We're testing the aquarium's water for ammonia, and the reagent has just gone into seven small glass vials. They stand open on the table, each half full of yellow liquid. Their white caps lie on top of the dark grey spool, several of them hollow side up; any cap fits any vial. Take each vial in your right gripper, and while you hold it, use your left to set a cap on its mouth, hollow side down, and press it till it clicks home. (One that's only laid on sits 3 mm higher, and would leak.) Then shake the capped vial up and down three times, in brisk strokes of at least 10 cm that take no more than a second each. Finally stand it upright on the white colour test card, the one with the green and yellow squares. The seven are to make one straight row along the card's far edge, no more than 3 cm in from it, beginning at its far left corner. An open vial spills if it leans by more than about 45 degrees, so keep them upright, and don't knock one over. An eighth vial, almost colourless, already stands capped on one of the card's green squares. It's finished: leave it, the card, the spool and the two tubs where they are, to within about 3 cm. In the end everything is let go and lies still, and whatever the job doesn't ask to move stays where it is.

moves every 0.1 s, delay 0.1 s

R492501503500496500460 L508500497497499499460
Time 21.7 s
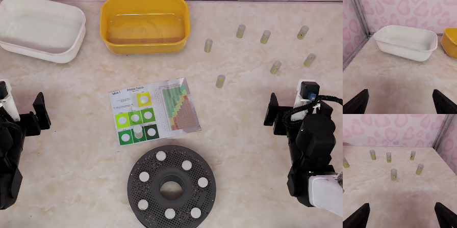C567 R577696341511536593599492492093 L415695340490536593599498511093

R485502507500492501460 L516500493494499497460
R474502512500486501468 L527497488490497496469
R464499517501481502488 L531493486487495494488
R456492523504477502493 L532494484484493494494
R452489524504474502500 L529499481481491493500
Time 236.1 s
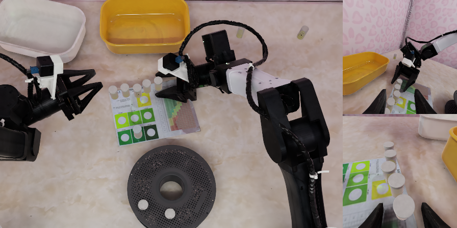C567 R495716358410543500499499600055 L461682345587497549547477415041

R506483500
R510470499
R514456499
R513446493503502499487
R511439487505503498487
R508447476505504496493
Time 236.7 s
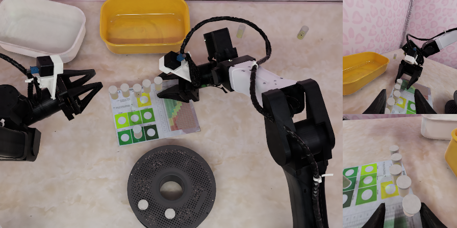C567 R497706353410544498499502600042 L461682345587497549547477415041

R506461471503506494500
R501474466502508492500
R498479466502509491500
R497478470504510491500
R498475474506510492500
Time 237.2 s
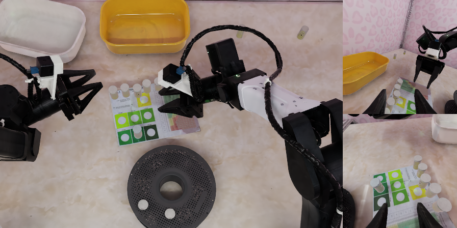C567 R496700336414551499503507600042 L461682345587497549547477415041

R499475475506511492500
R499478474506511492500
R499480474505511492500
R499481474505512492500
R499482474505512492500
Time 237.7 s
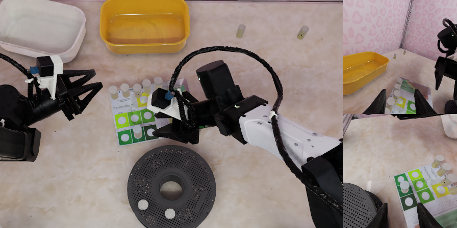C567 R494695319420560504510507599042 L461682345587497549547477415041

R499483473505512493500
R500484474505513493500
R500485474505513493500
R501486474504514492500
R501487473504514492500
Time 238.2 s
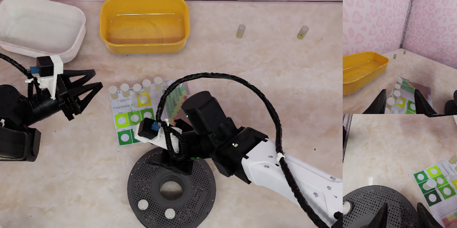C567 R491692302426567509517505598042 L461682345587497549547477415041

R503490473503514492500
R504492473503515492500
R504493475503515492500
R504494478503514493500
R506494489504513495500
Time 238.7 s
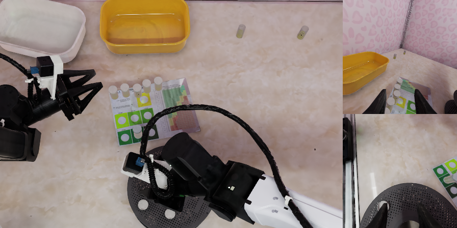C567 R488691285434574513523504597042 L461682345587497549547477415041

R507495494504513496500
R506495497504512497500
R504493497504510498500
R504493499505509499500
R504492502505509499500
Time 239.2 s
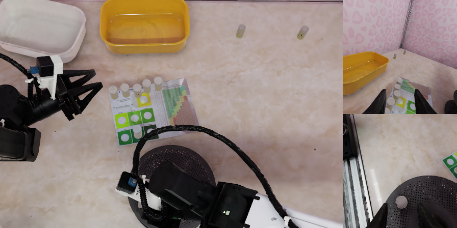C567 R488693277440579516531504595042 L461682345587497549547477415041

R504491503506508500500
R503492505506507501500
R503493506506506501500
R502495508505506502500
R502496509505505502500
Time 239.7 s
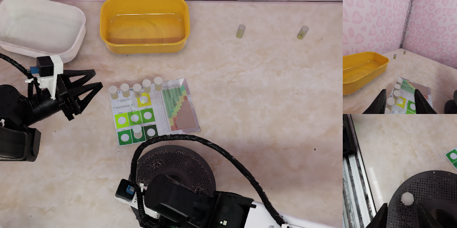C567 R489695275443581517533503594042 L461682345587497549547477415041

R501494510506505503500
R499492511506504503500
R498489511506504504500
R497488511506504504500
R497488511506504504500
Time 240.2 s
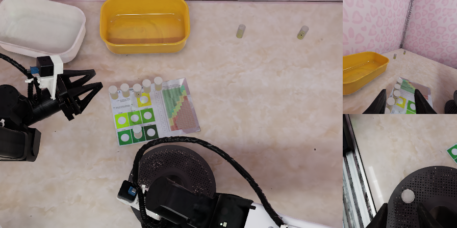C567 R490696275444581518535503594042 L461682345587497549547477415041

R497488511507503504500
R497489509506503504500
R498490507504502503500
R499493504503501502500
R499497502
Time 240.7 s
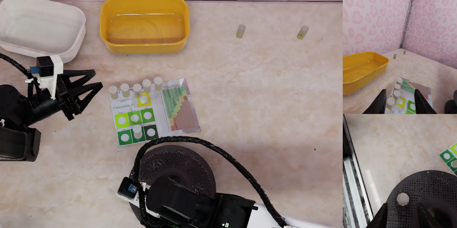C567 R489693278442578524537499593042 L461682345587497549547477415041

hold
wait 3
R498506501
R496511502499499500500
R496516503
R497521502
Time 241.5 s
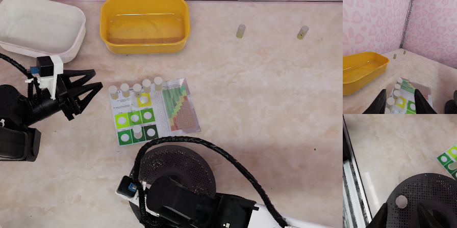C567 R488694278441577525537499593042 L461682345587497549547477415041

R499521502
R499517502
R499514502
R500513501
R500512501
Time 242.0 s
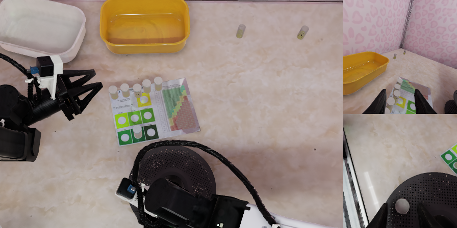C567 R488698278441577524537499593042 L461682345587497549547477415041

R501512501
R501511501
R502510501
R502510501498500498493
R502509501498500498493
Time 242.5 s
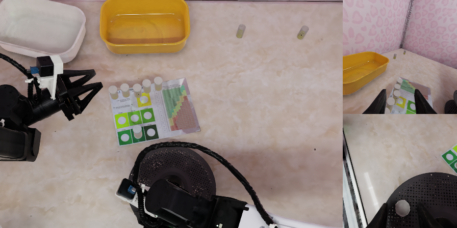C567 R487699278441577525537499593039 L461682345587497549547477415041

R502510501498500498493
R502510501498500498500
R502509500498499498495
R501505500
R500501501500500500468
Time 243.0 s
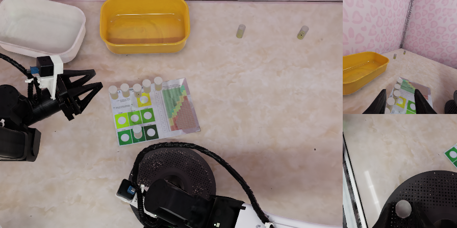C567 R488701278442578523537500593030 L461682345587497549547477415041

R500501500500500500470
R500501500500500500479
R500501500500500499479
R500492500500500499479
R500484500
R498476509496504502490
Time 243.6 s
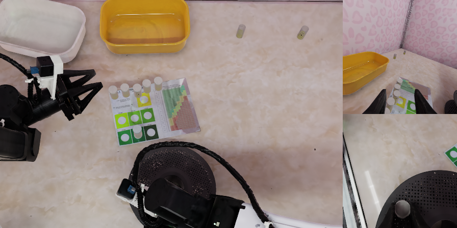C567 R488701278443579522537501593021 L461682345587497549547477415041

R496468519493507504490
R493465530490511507490
R492468533487512508490
R491476533485512507490
R491484532483511506490
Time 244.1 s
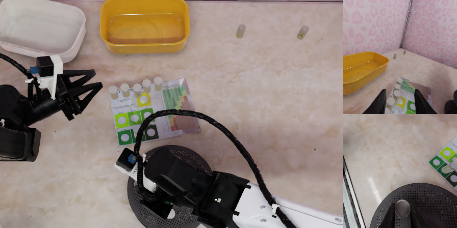C567 R486691291439576523548512587021 L461682345587497549547477415041

R491486532483511506490
R490484532483512507490
R489483532484512508490
R489483532484512508490
R489484533483512508490
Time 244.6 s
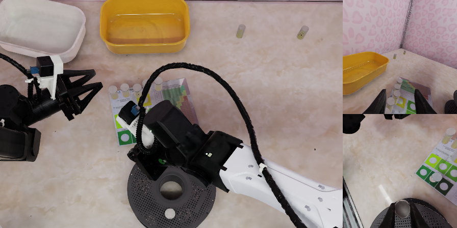C567 R482687309437575520560532573021 L461682345587497549547477415041

R489483534483512508490
R489483534483512509490
R490484533483512509490
R490484532483512508490
R489484533483512508490
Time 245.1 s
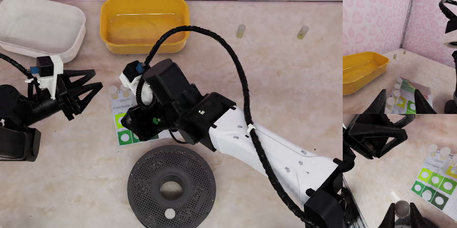C567 R479684324433572519567548557021 L461682345587497549547477415041

R489484533483512508490
R490484533482512508490
R491485532482512508490
R492486528483511507490
R495489517486509505490
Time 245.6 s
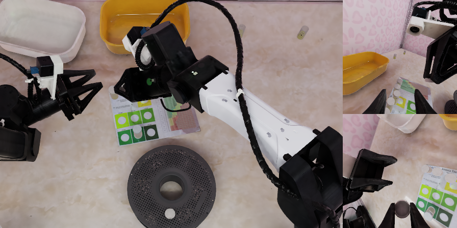C567 R474679342428567519569563536021 L461682345587497549547477415041

R495490512487507504490
R496490510488506504490
R496490511490505504490
R498492509491505503490 L504500499500501500500
R499493507492504502490 L506500498
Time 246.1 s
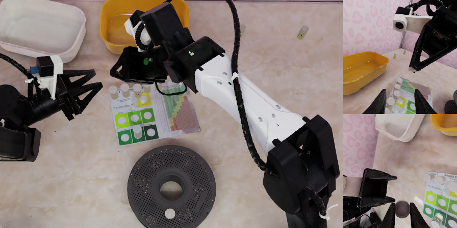C567 R473677347427566518568569525021 L461682345587497549547477415041

R498493505494503502490 L506500498500502500500
R497493504494503502490 L508500498
R498493504494503502490 L508499497500502500500
R498492505494503503490 L509499497500503500500
R498492506495503503490 L508499498
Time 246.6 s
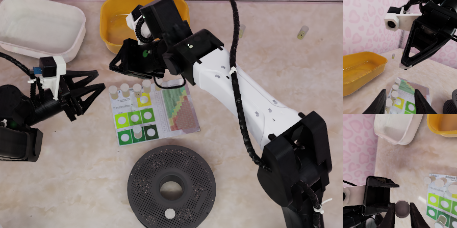C567 R472676350427566518568571519021 L464682344588497547545477414041

R499493503496502502490 L506499498
R499494501497501501490 L505499499
R499495499497500501490 L503499500
R499494498 L502499500
R499495498
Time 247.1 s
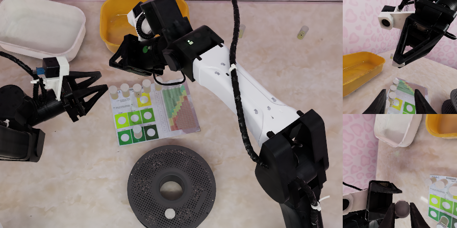C567 R472676351426565517568572517021 L465682344589497546544477413041

R499495499 L502499500
R499495499
R500497499
hold
hold
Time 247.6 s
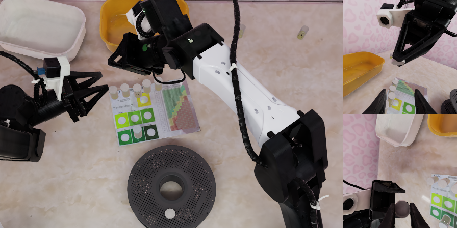C567 R472675351426565516567573516021 L465682344589497546544477413041

hold
hold
hold
L504496505501500499493
L508493509501500499493
L511490512
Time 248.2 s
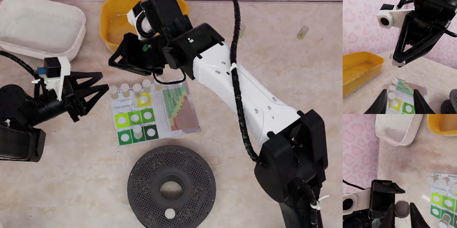C567 R472675351426565516567573515021 L466681344589497545543478413035

L511490513
L508492512
L506492511
L504492509
L503493508
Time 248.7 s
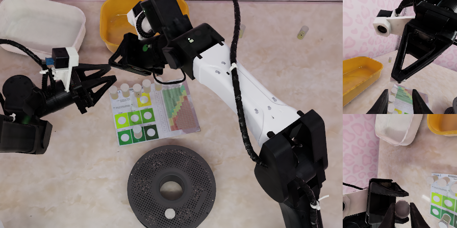C567 R472675351426565516567573515021 L471678348589497545543477413035

L503493507
L504493507
L503495506
L501496505
L499497504
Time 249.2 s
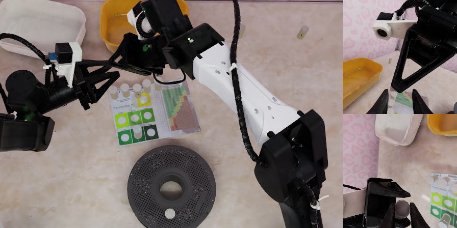C567 R472675351426565516567573515021 L472677349589497545543476413035

L499497504
L499496504
L499497503
L499498502
hold
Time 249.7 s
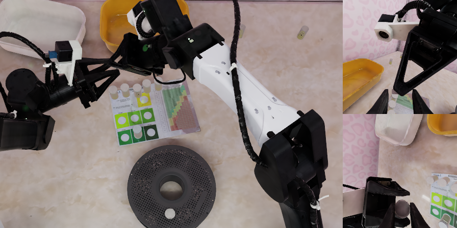C567 R472675351426565516567573515021 L472676350589497546544477413035

hold
L499499500500500500465
L499500500500500500465
L499500500500500500480
L500500500500500500480
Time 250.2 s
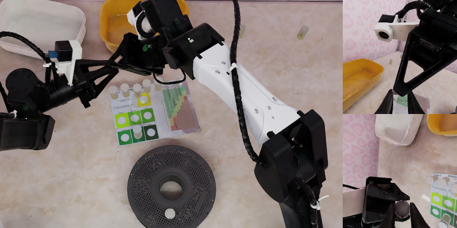C567 R472675351426565516567573515022 L472676350589497546544477413021

L500500500500500500480
hold
R500500501500500500517
R500500501500500500517
R500499501500500500515
R501499501
R506494503
R512490505
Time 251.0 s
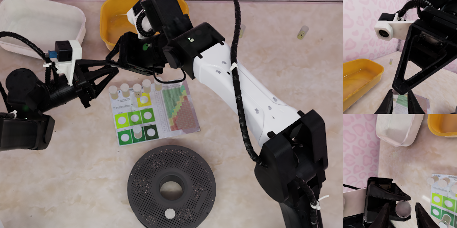C567 R472674351426565517567573516037 L472676350589497546544477413021

R522484508501500499500 L496504497
R528483509501499498500 L492508495499499500490
R535493509504499495500 L493509494492497499490
R537499510508499494500 L494510492485495498490
R539508509510499492500 L496508493479493498490
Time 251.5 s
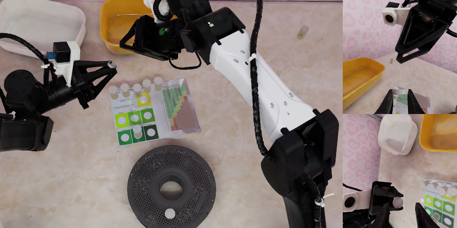C567 R484670359428566522569570518037 L470676349588499548546471416021

R539507509512499492500 L496508494475491497490
R539500514516499493500 L496513495471490497490
R539495517519499494500 L498519494468490497490
R539496518520499493500 L499523493466490497490
R538498519520499493500 L498523493466490497490
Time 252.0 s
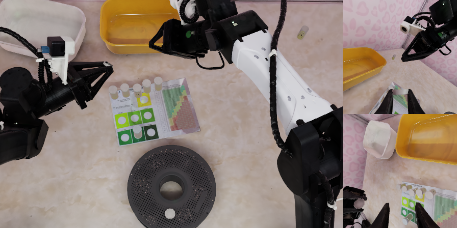C567 R500677365434568531575561526037 L469674348581510557554449433021

R537500519520499493500 L498523492466490497490
R536501519520499493500 L498523491466489497490
R536501519520500493500 L499521491466489497490
R536499520521500493500 L500517492467490497490
R536498520521500493500 L500514494468490497490
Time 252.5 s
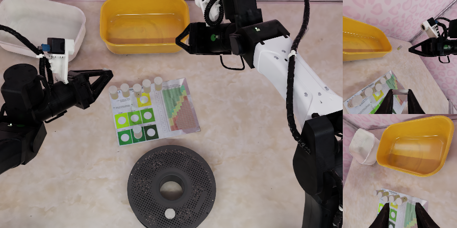C567 R514683372439567541579550534037 L469677345575527560558429460021

R536498521521500493500 L500512494469489497490
R536498521521500492500 L500513492469489497490
R535499521520500492500 L500513491468489497490
R535500521520500492500 L500512491468489497490
R535502521520500492500 L500511491469489496490
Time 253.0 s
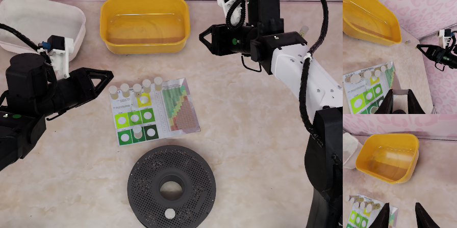C567 R529688380445563555583536542037 L469678345568545558559419493021

R535506521519500492500 L500511489469489496490
R534510521518500492500 L500511488469490497490
R533515521518500492500 L501510488468490497490
R533523521516500492500 L501511488468490497490
R531529519514500492500 L501516487467490497490
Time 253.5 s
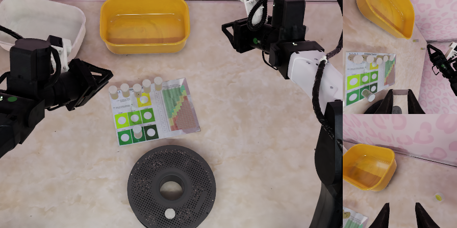C567 R545692390451553569586518547037 L469674343564559550553420528021

R527526517513499493500 L501523486467490498490
R518518512511499494500 L501525486472492498490
R513514510510498495500 L502523486472493498490
R510513508509498496500 L502519488474493498490
R509514506507499497500 L503517491476494498490
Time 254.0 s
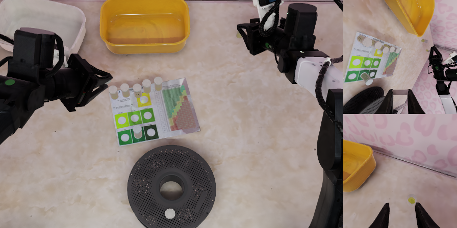C567 R553697395455547576587506548037 L468676341561568540547428551021

R507516504505499498500 L503517489474493498490
R506515503504499498500 L503518487473493498490
R504514501503499498500 L503517487475494498490
R502515501 L503517485472493497490
R501514500502499499500 L503517484469492496490
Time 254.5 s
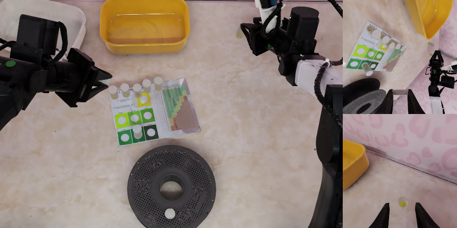C567 R556700398456544578587501549037 L468676340559575529540442571021

R499515500 L504516484468492496490
R497515500 L503517483468492496490
R497513499 L503517482474494496490
R497510498 L503516484480497497490
R498507498 L502515486485498498490
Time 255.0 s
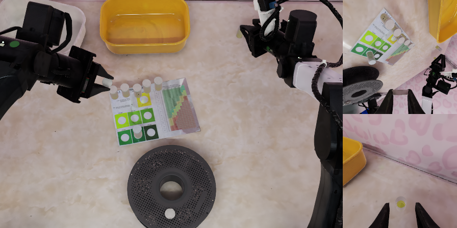C567 R556703398456543578587500549037 L469677338559579518533456584021

R498506498 L502514490488499498490
R498507498 L503513491489499498490
R498507498 L503513492490500498490
R499507498 L502512493492500498490
R499507497 L501507495495500499490
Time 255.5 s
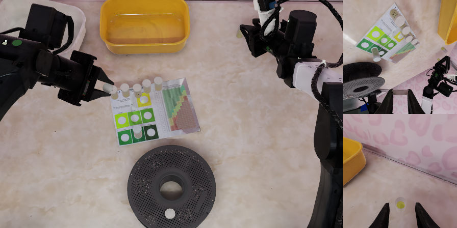C567 R556703399456543579587500549037 L470680337560579512532463587021

R500506497 L500502497
R500504498
R500502499
hold
hold
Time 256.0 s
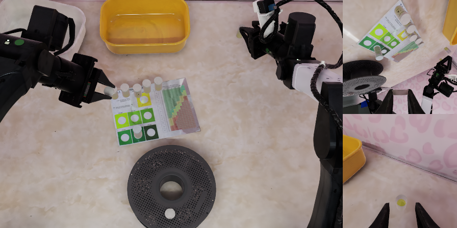C567 R556704398456543578587500549037 L470680336560579510532465588021

R498507502
R495513504
R494519507
R493520509
R492512511
R492502513504500500500
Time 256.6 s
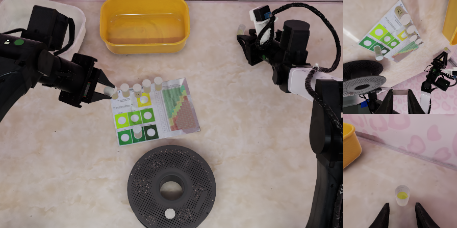C567 R555716398456547576587502549037 L470680336560579510532465588021

R492494514505500500500
R493492514505501500500
R494493513505501500500
R494495511504501500500
R495494510503501500500
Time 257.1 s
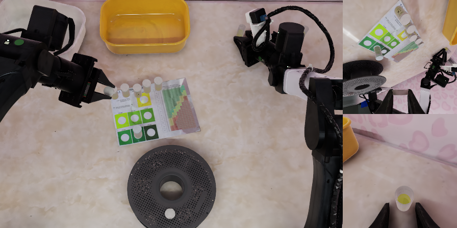C567 R554718400455545577587501550037 L470680336560579510532465588021

R496492509
R496492508
R496492507
R496492507502501500495
R496492507502501500495
R497493506502501500494
